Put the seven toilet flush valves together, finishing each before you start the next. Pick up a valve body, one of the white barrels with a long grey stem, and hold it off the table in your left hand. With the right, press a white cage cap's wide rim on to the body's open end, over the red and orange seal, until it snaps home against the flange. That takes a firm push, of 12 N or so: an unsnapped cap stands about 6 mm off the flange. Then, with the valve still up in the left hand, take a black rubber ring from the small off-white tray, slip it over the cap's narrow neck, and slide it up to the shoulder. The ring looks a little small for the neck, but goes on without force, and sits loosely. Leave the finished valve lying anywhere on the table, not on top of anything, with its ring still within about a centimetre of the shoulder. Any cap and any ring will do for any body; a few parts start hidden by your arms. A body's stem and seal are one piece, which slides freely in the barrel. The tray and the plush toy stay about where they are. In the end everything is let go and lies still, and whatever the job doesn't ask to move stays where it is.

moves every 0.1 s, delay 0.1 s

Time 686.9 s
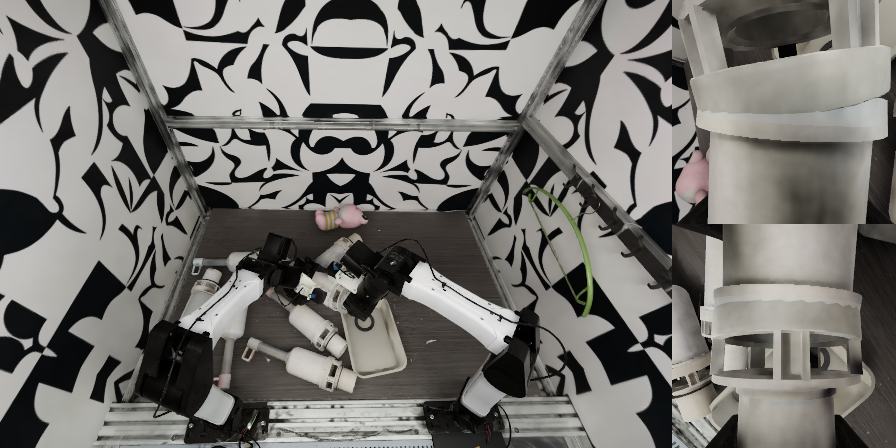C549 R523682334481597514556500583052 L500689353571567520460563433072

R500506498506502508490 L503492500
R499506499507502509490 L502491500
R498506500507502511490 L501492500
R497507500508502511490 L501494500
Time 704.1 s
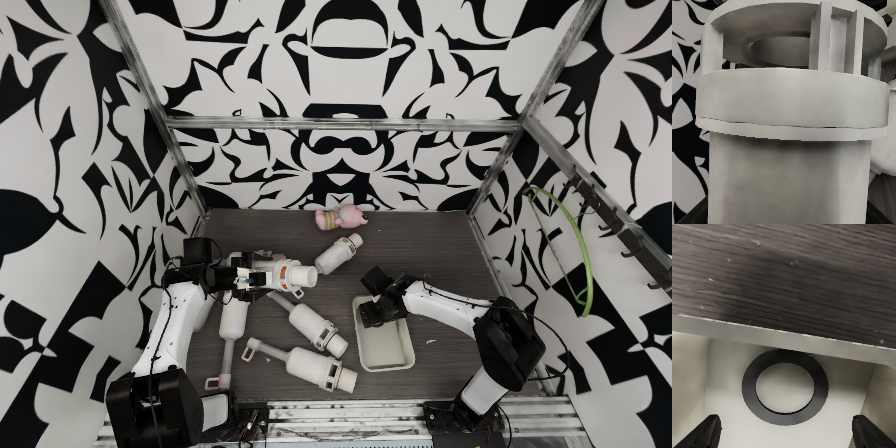C549 R544719342496598517597499526080 L467671350579547540506559419072

R498516504500503500500
R500516502
R501518501499503499500
R501519501499503499500
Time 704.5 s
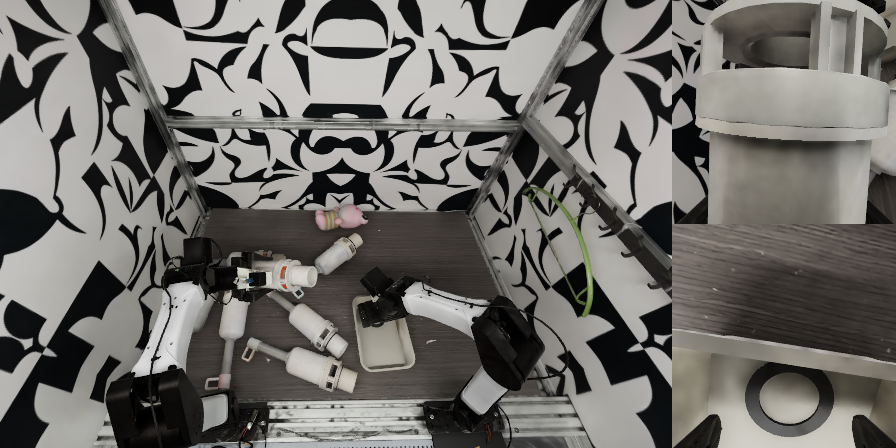C549 R543720343495598519597501525080 L467671350579547540506559419072

R501518501
R501516501
R501513501
R501512501
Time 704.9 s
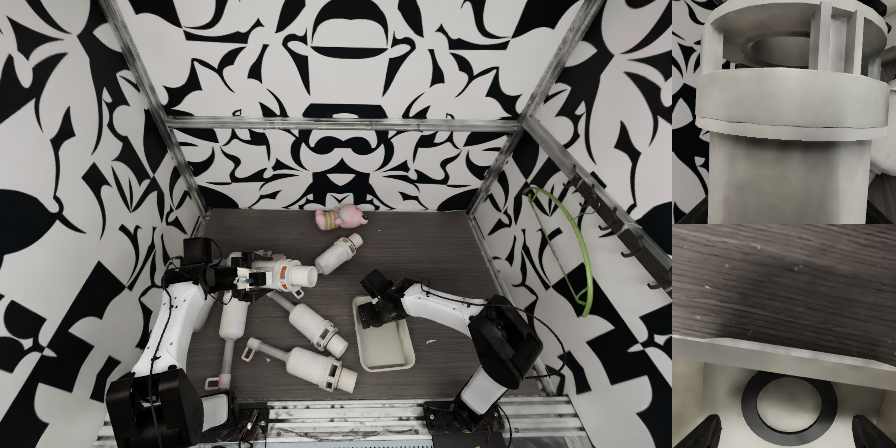C549 R543722343494598519597501525080 L467671350579547540506559419072

R501512501
R501512500498502498500
R502510500
R502505500
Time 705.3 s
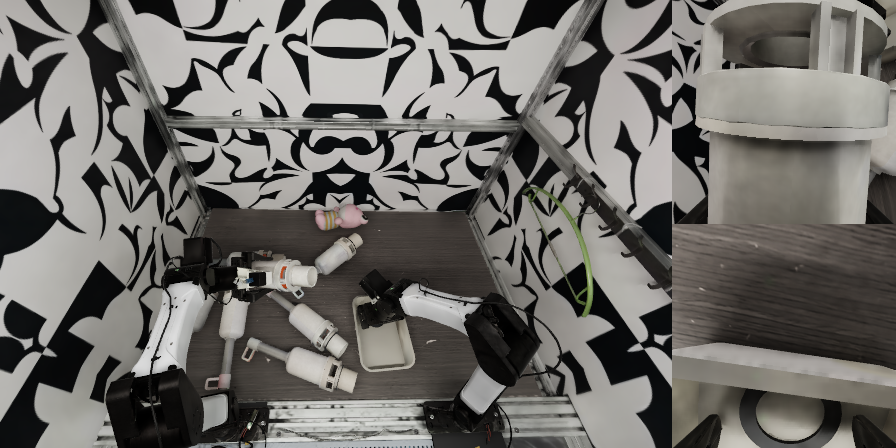C549 R543724343495598518597500524080 L467671350579547540506559419072

hold
hold
hold
hold
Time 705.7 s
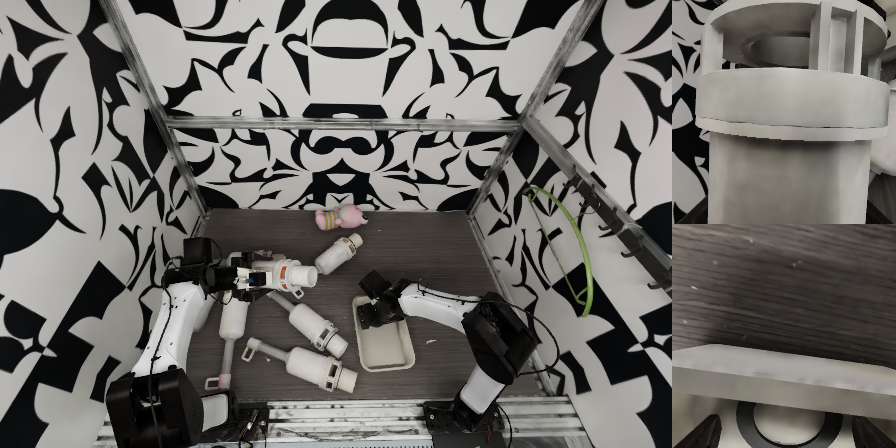C549 R543725343496598517597500523080 L467671350579547540506559419072

hold
R501501501500500500477
R501501501500500500477
R500501500500500500487
R500501499500500500494
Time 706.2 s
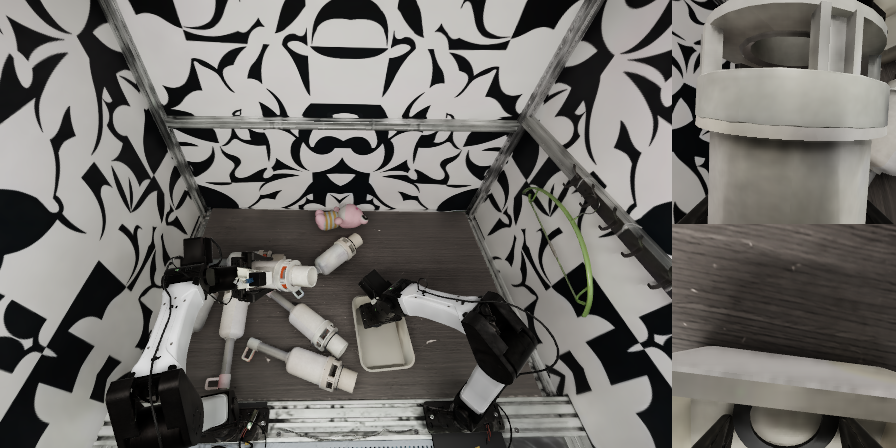C549 R543725343496598518597500523064 L467671350579547540506559419072

R500501499500500500494
R501501499500500500494
R501482499500500500504
R501463499
R498446499503495503500
R494431501508490508500
R490427497512485511500
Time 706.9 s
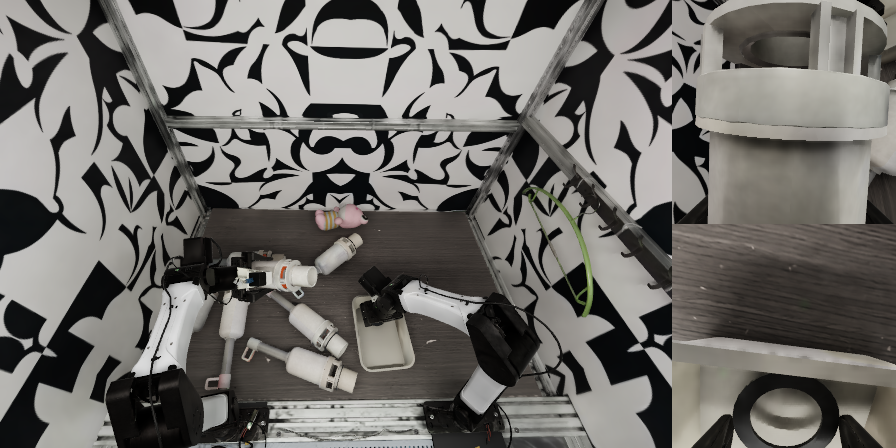C549 R543719343496598518597499524064 L467671350579547540506559419072

R486430494513481512500
R481435492513478513500
R477437491513476513500
R474436490514476514500
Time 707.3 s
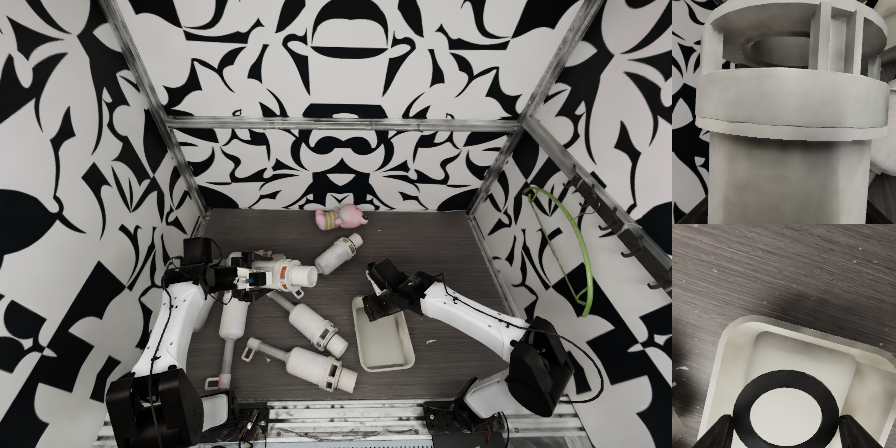C549 R540701342483594528592506538064 L467671350579547540506559419072

R472434490515476514500
R470434490515476515500
R469434490515475515500
R468434489516475516500
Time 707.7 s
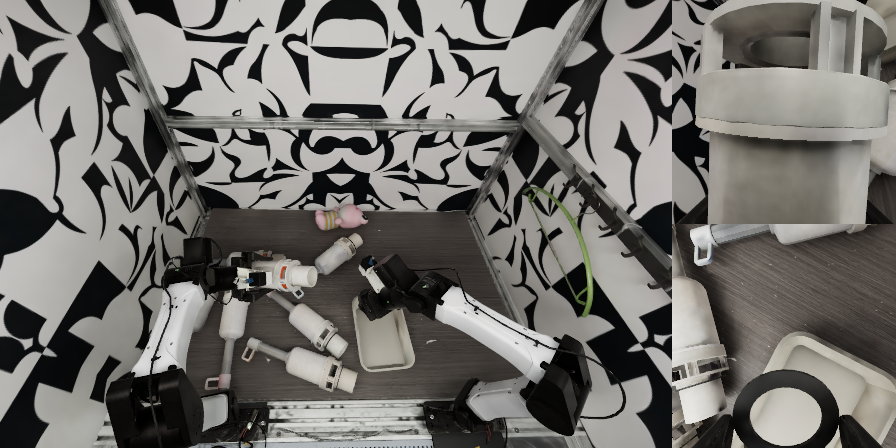C549 R533686341466588533581510557064 L467671350579547540506559419072

R467433488516475516500
R464432488517475517500
R461430490518475519500
R458431490519475519500
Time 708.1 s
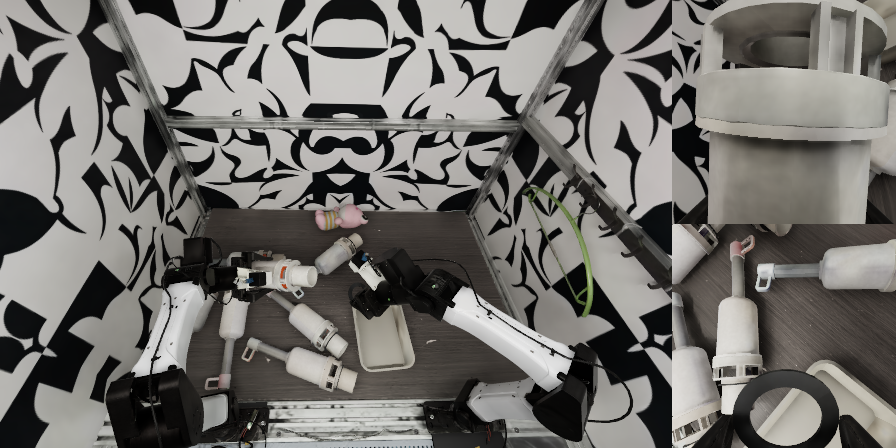C549 R524674338450580533567511574064 L467671350579547540506559419072

R457431490519475520500
R456437493518477519500
R458448496516480517500
R463459497514483515500
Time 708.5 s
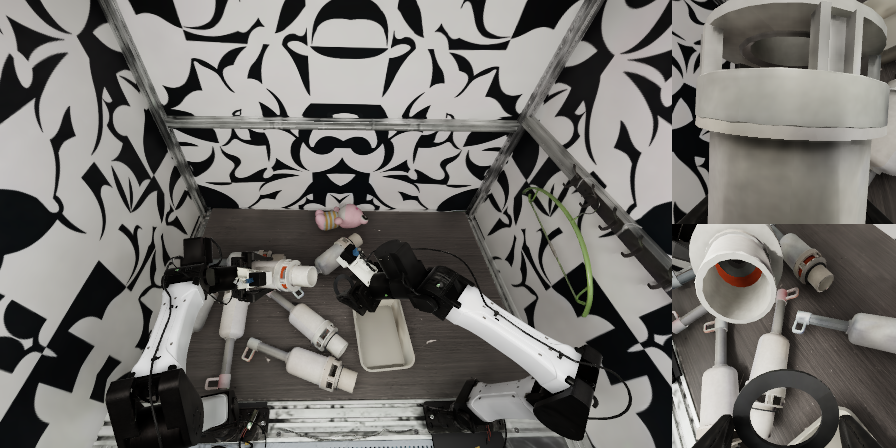C549 R513660336434568531549509587064 L467671350579547540506559419072

R470465497512486512500
R474468498511488512500
R477469499510490511500
R479472499509492510500
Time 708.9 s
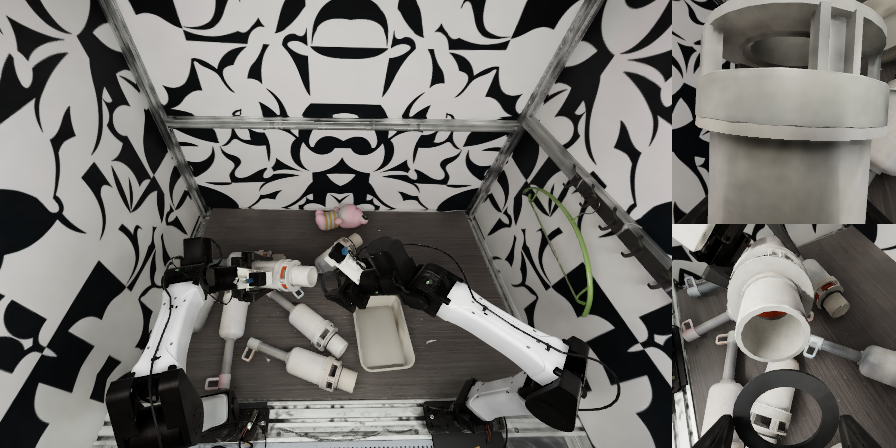C549 R506658337427563527540506592064 L467671350579547540506559419072

R481474499508493509500
R482473499508493509500
R483473500508493510500
R483473500508493510500
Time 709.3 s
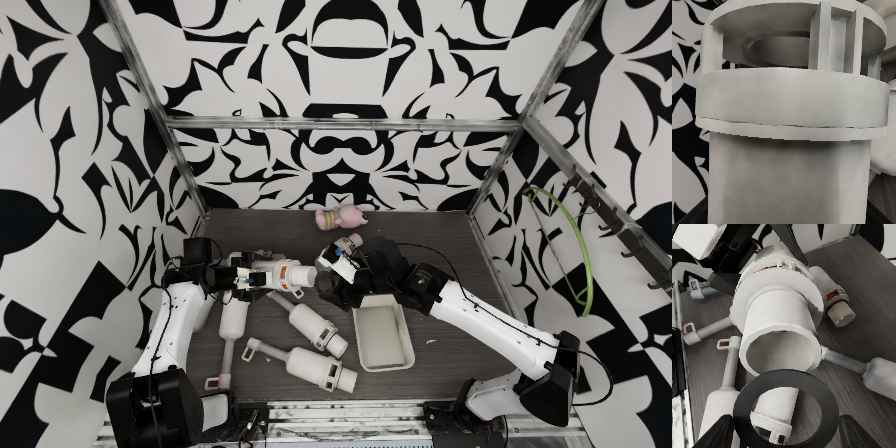C549 R502659337425561526537505593064 L467671350579547540506559419072

R484473499507494509500
R487474498507495508500
R490473497506495508500
R492472497506495508500
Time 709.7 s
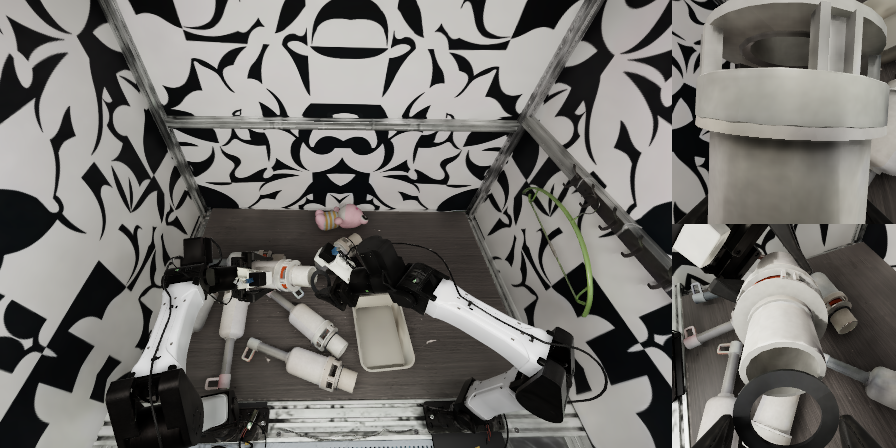C549 R500659338424560525535505594064 L467671350579547540506559419072

R493472497506496508500
R493473497506496507500
R494475498506497507500
R496481497504497505500
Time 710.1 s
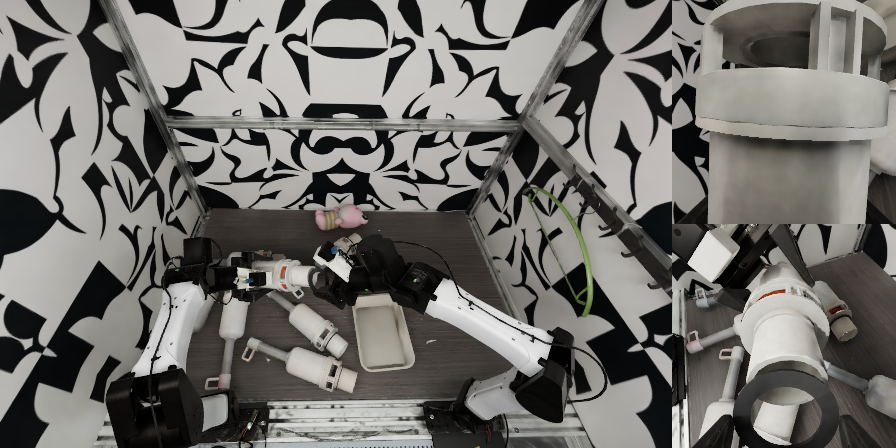C549 R498656338421556525533503594064 L467671350579547540505559419072

R499489497502498503500
R501493497
R502495498
R503496499
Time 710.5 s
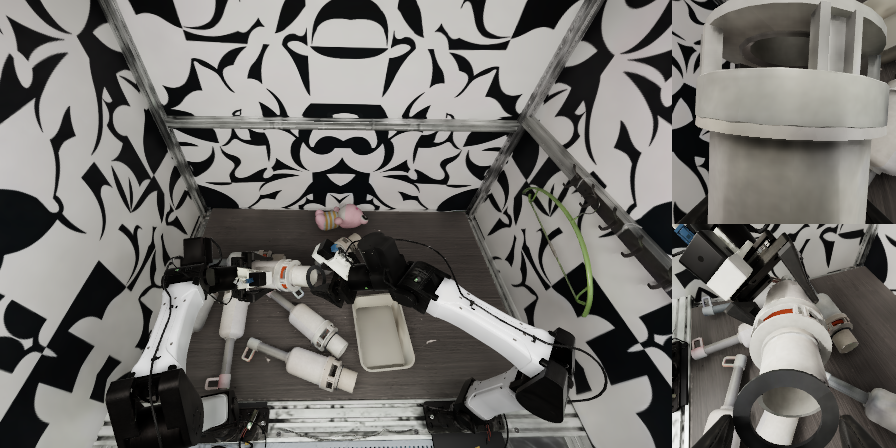C549 R497654338419553525531502595064 L467671350579547540505559419072

R502497499
R502498499
hold
R501502501
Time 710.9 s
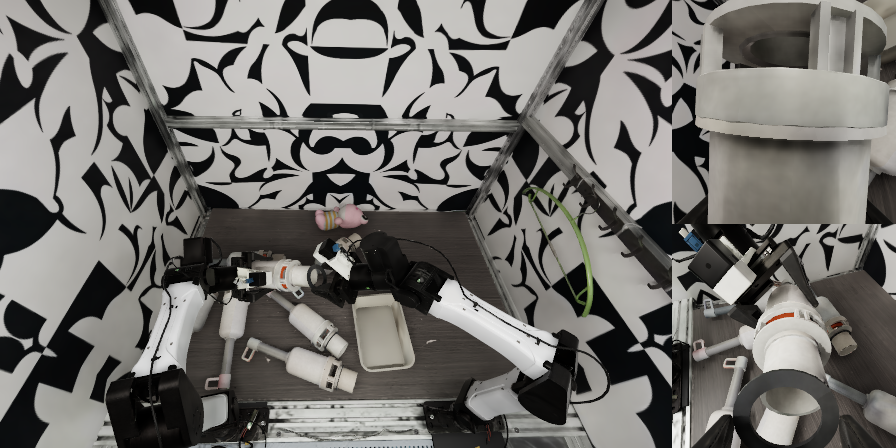C549 R498652337419552525530502595064 L467671350579547540505559419072

R500502501
R500502501
R501502501
R500502500
R500502501
R500502501
R500502500
R501503500
R501503500
R501503500500501499490 L502500498
R501503500 L503499496
R501503500 L505498494
R501503500 L506497491
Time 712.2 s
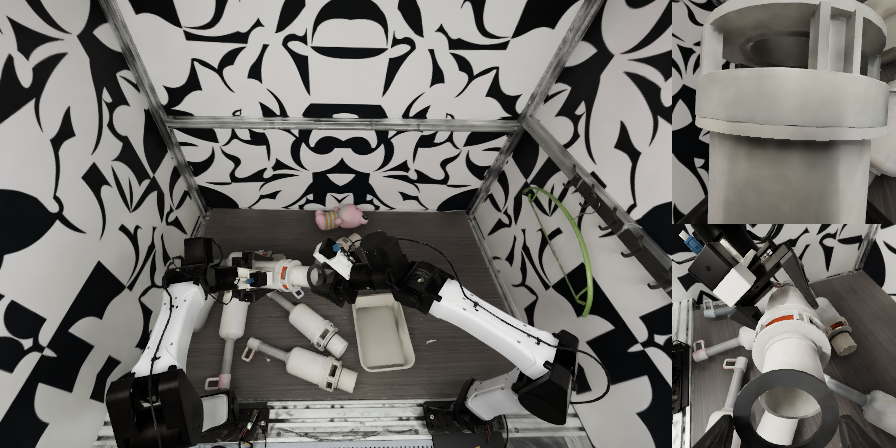C549 R498652337418552525530502595064 L467671350579547539505559419072

R501503500 L506497492
R500503500 L506498494
R500503500 L506499497
R500503500 L505500498
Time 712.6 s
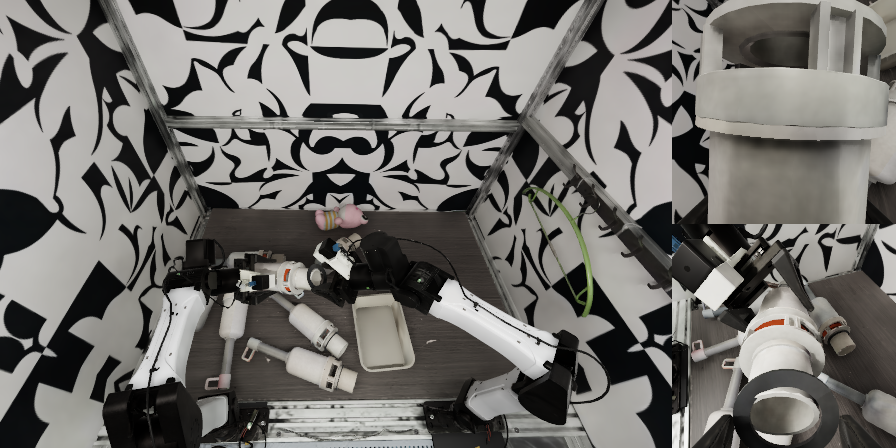C549 R498652337419552526531501595064 L470670348579547539504559420072

R501505499498501501490 L503500499
R502508499497501503490
R501509499492503504490
R500506500489504506490
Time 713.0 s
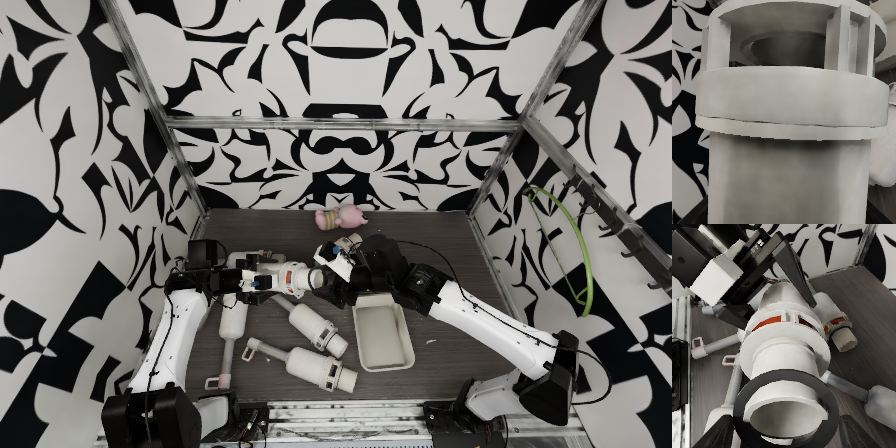C549 R498654337419553526532503595064 L471670347579548539504558419072

R499505501486505509490
R498506500485506511490 L500498501
R496505500486506515490 L501498501
R495504500488507519490 L501497501
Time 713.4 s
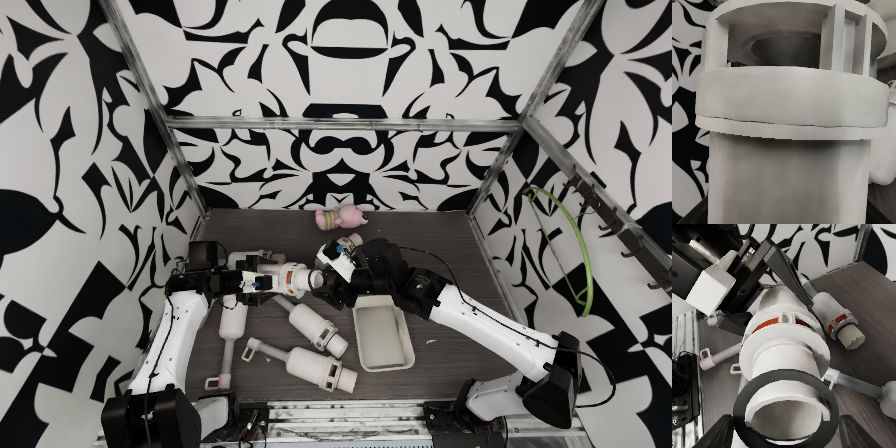C549 R498655337417549526537514592064 L470671347578549539505558419072

R494502500491507521490 L501496500
R493501501492507522490 L502496500
R490499503495506521490 L502496500
R488499504497506520490 L502496500
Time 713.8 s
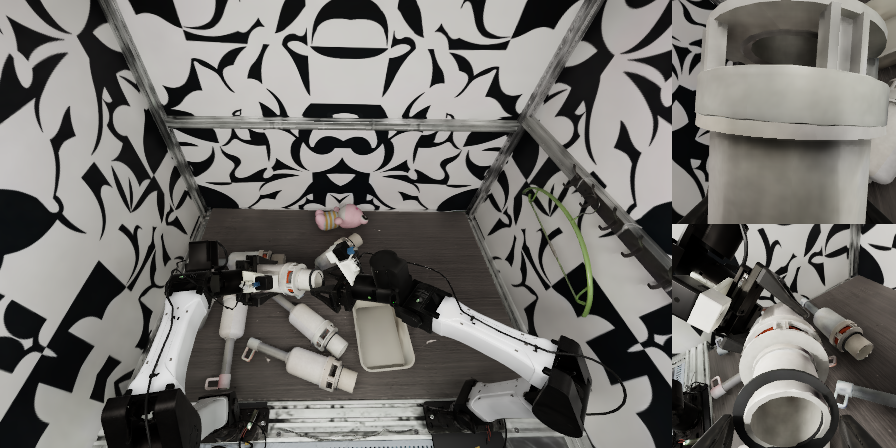C549 R497656337411534530540527588064 L470671347578549540505558419072

R485500504498504514490 L502497500
R483501504499502509490 L502498499
R485502504499500505490 L501499499
R486505504
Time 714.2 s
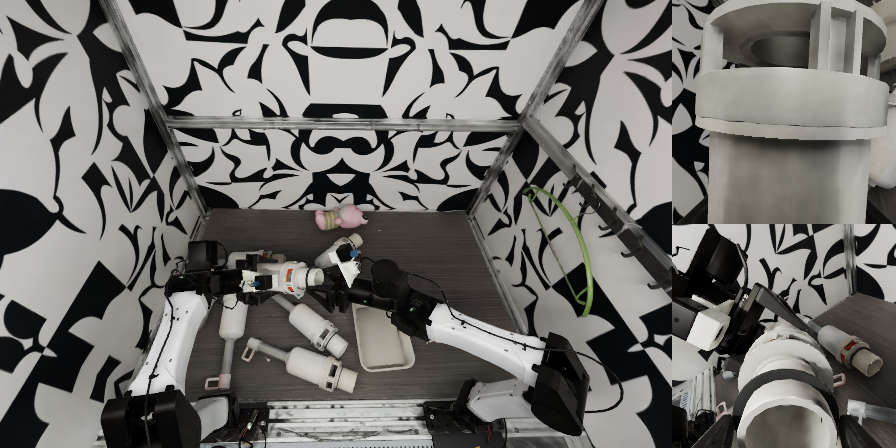C549 R495656338409523534540532586064 L471669347579547540506559419072

R488505504
R487506504 L499502500
R488505504 L499502500
R487506504 L499502500
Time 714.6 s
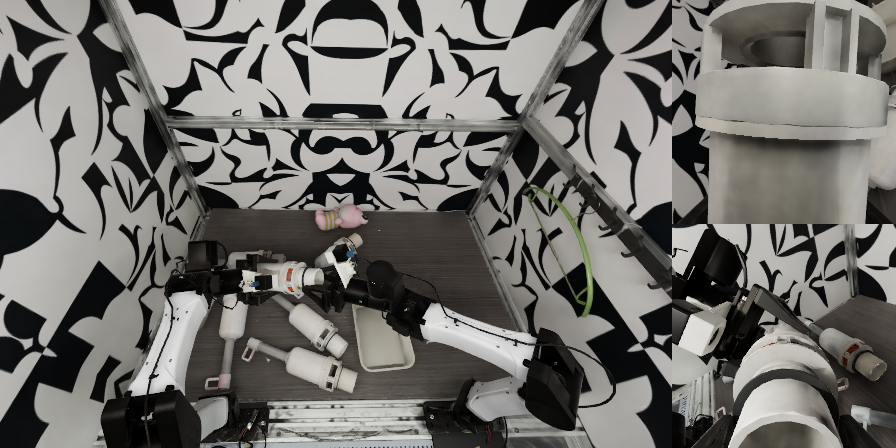C549 R492656339409522534540533586064 L471669347579547540506559419072

R487506504
R487506505
R489505504
R491503503
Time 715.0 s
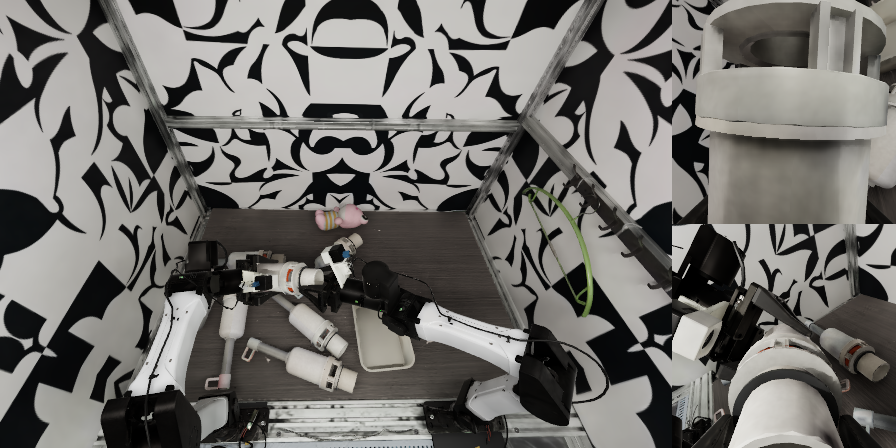C549 R490658339409522534540533586064 L471670347579547540506559419072

R493502503
R494502503
R494502503
R494502503
R495501502
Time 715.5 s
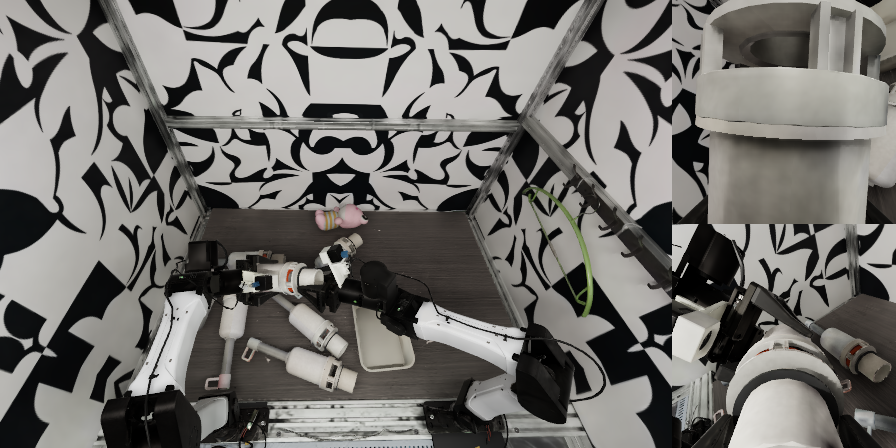C549 R490658339409522534540533586064 L471670347578548540505559419072

R497500502
R497500501
R498500501 L502499500
L502499499
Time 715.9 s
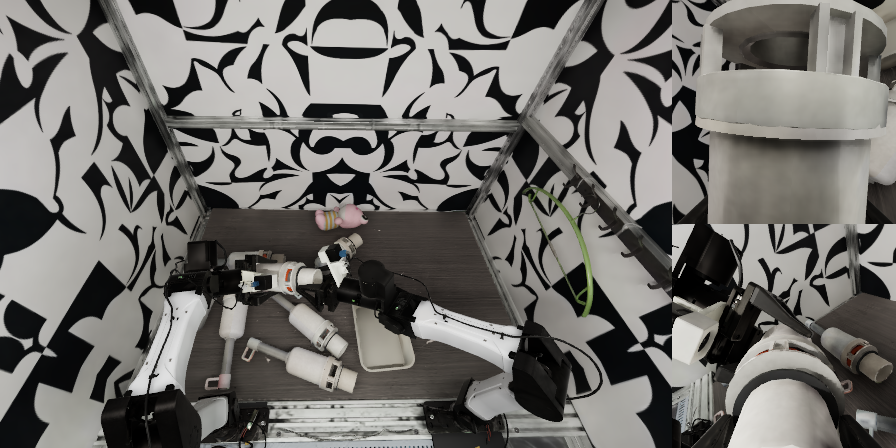C549 R489659340409522534540534585064 L470670347578548540506558419072

L503498499
L503498499
L503498499
L503498499
L503499499
L503499499
R499500499500499500517 L502499499
R499500499500499500517 L502499498
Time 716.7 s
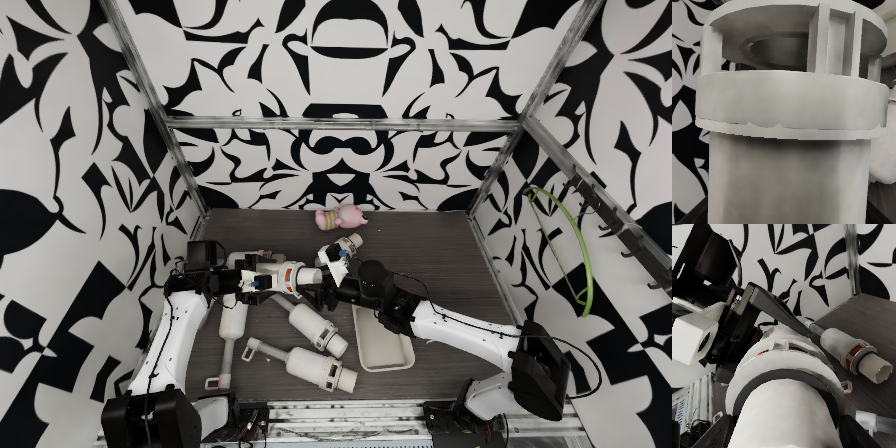C549 R489659340409522534540534585065 L470670348578548541506559419072

R499500499500499500513 L502499498
R502498500 L496501501
R503496501 L493502503499497501490
R504496502 L492503503499497501490
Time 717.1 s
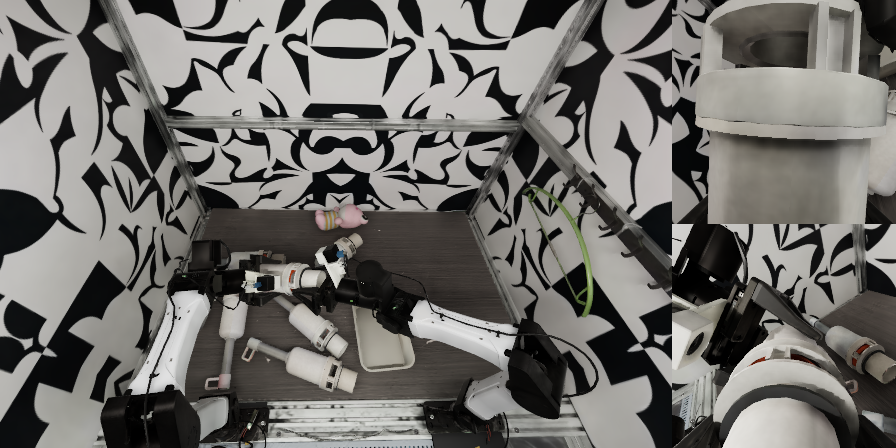C549 R487660339408522531538535586080 L473669346580546537504559419072

R517491498 L493503503499497502490
R530485493 L495503502
R531485490 L497503502
R538487489 L489509507499498502490
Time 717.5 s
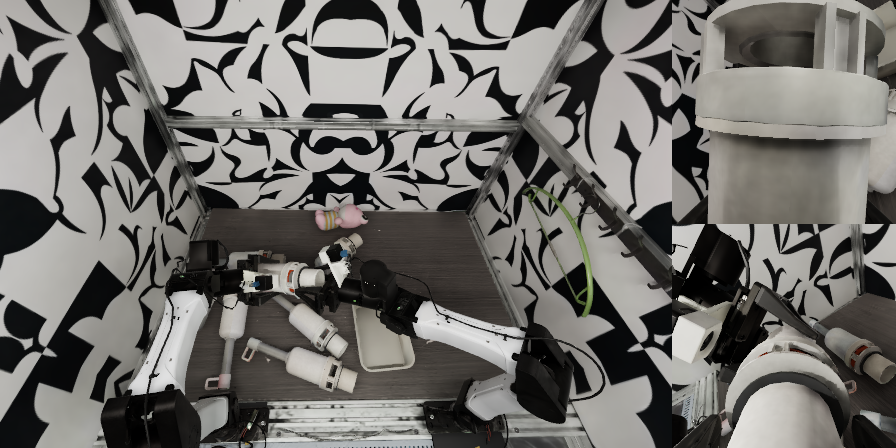C549 R491656338408520533538534586080 L472669347580546538505558419072

R540495488 L481515512497496502490
R541504487497499495500 L476519515496496503490
R543507488497499495500 L495521518494495503490
R542508489497498496500 L514521520493493504490
